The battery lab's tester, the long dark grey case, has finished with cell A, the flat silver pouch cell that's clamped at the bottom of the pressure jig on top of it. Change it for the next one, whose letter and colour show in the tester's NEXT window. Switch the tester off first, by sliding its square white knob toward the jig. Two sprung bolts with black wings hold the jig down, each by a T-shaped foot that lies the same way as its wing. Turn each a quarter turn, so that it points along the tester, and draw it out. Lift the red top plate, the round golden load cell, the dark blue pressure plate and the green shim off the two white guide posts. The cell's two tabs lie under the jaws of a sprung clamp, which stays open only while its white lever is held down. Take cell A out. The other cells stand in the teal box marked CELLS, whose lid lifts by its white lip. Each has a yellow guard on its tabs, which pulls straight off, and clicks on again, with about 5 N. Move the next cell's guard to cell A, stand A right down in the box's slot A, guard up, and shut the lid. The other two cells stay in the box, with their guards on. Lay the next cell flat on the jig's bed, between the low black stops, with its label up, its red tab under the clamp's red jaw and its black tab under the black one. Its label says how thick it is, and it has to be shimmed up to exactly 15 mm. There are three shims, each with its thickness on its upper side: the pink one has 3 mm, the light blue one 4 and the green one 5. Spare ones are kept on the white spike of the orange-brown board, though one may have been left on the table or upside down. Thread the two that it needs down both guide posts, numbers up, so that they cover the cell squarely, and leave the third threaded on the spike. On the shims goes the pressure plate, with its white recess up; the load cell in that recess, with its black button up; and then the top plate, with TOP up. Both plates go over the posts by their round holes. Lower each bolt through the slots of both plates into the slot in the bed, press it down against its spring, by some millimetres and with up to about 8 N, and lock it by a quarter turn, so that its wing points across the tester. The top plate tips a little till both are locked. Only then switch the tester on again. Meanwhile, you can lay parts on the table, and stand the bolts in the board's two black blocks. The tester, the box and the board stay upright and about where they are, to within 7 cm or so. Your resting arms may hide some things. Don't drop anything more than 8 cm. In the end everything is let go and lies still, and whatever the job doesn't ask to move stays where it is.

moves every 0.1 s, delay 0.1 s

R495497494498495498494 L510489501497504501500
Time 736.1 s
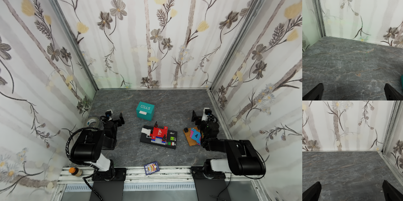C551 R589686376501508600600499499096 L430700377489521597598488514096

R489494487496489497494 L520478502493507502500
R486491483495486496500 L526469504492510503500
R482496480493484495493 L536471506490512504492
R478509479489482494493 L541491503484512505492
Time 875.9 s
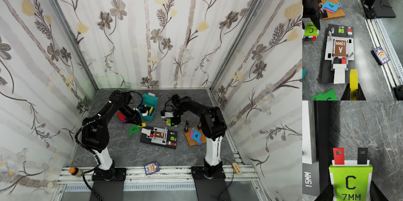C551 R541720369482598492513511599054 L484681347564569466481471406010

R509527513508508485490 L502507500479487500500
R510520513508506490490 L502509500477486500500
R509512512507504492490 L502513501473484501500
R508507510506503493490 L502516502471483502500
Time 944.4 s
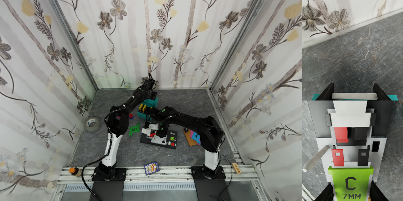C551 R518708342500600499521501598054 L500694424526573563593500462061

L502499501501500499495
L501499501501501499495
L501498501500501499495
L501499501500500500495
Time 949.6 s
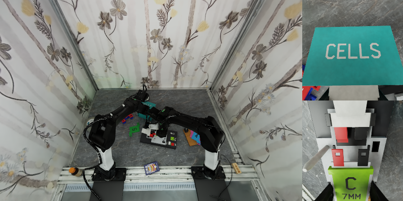C551 R518708342500600499521501598054 L485699386518590540592499461056

L493525486493499504500
L493523487493499504500
L493523487493499504500
L494520488493499504523
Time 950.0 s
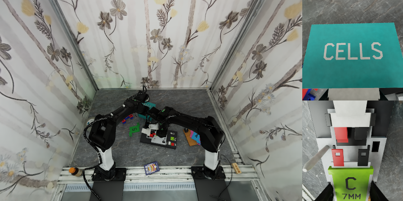C551 R518708342500600499521501598054 L485702385517591538592499461056

L495512491496499503523
L497504495498500502513
L497500496
L498498498
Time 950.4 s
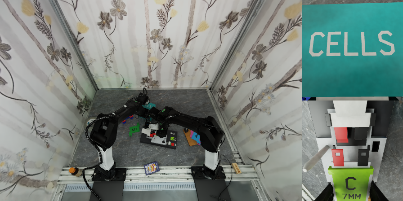C551 R518708342500600499521501598054 L484706382515593534592499461078

L498497499
L498497500
L499497500
L499497501
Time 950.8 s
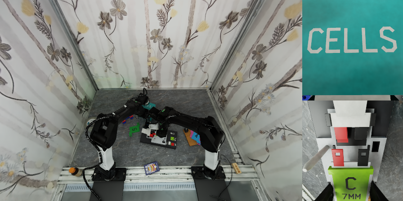C551 R518708342500600499521501598054 L484707382515593533592499461078

L500497501
L500496501
L500497501
L500497501
L500497502
L500497501
L500497501
L500497501
L500497501
L500497501
L500498501
hold
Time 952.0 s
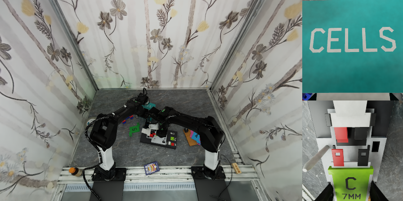C551 R518708342500600499521501598054 L483706382515593534592499462078

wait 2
L501490504501499499500
L502480507502499498500
L504470511503499497500
L504465512504499497500
L502475507502499498500
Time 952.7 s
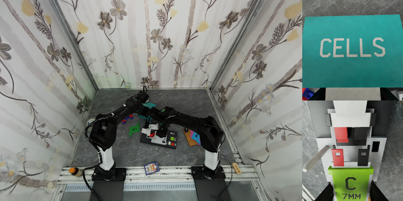C551 R518708342500600499521501598054 L485699385516591537592499461078

L500488502
L498498499498499500495
L498501499498499500495
L499500500499499499494
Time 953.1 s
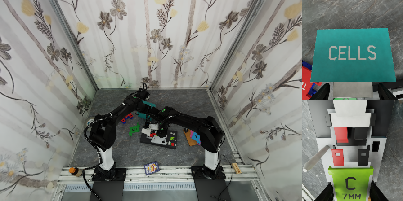C551 R518708342500600499521501598054 L485696385516591537592499461074

L500500501499499499494
L501499501500499499494
L501499501500500499494
L501500501500500499494
